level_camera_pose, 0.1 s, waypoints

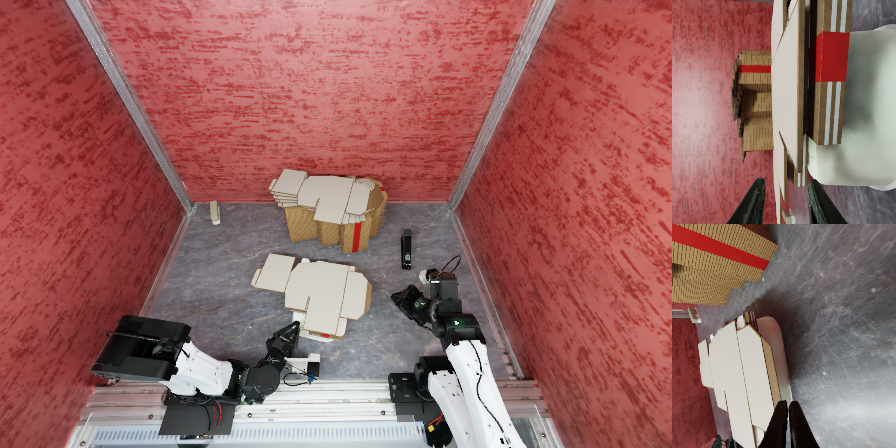R 180 747 360, -45 68 58, 65 69 -30, 0. L -103 791 288, 43 15 89, -4 99 -15, 27. Camera 891, 1 76 65, 100 -1 0
R545687340455568558565569470000 L474698322543515589496599485027

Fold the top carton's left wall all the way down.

L473703323550531580490595469027
